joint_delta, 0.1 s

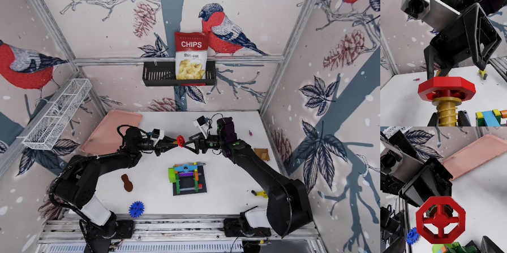R joints 20 78 56 -6 -51 7, 300 -50 265, 22 93 -29, 80 -35 -49, 69. L joints -22 96 47 50 66 9, 310 13 243, 4 -100 -1, -99 -3 -16, 20. Camera -127 -58 881, 64 0 -77, -1 -100 -1

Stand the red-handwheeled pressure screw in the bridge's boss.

R501503505497498490501 L499499500503500503480
